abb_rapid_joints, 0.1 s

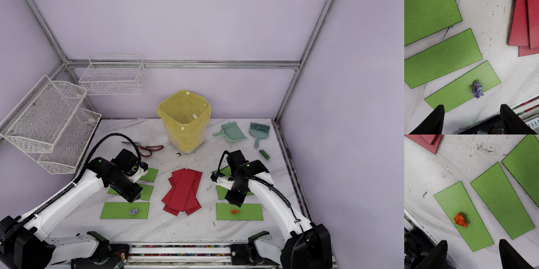R joints 20 71 57 -71 -3 -43, 195 -223 127, 7 7 -99, 89 -46 3, 61. L joints -26 74 61 -71 0 7, 204 201 131, 9 -6 -99, -56 -83 0, 61. Camera -109 -81 905, 63 -1 -78, 0 -100 1
T_ROB_R: MoveAbsJ [19.6,70.7,56.9,-71.2,-3.2,-43.1], vmax, fine, tool0;
T_ROB_R: g_MoveTo 61.2;
T_ROB_L: MoveAbsJ [-26.3,74.0,60.7,-70.6,0.2,7.1], vmax, fine, tool0;
T_ROB_L: g_MoveTo 61.4;

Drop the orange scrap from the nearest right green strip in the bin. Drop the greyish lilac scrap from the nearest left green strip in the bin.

T_ROB_R: MoveAbsJ [19.9,69.9,53.2,-70.0,-2.5,-44.7], vmax, fine, tool0;
T_ROB_R: g_MoveTo 62.4;
T_ROB_L: MoveAbsJ [-27.1,72.4,55.4,-69.9,-0.3,5.8], vmax, fine, tool0;
T_ROB_L: g_MoveTo 61.7;
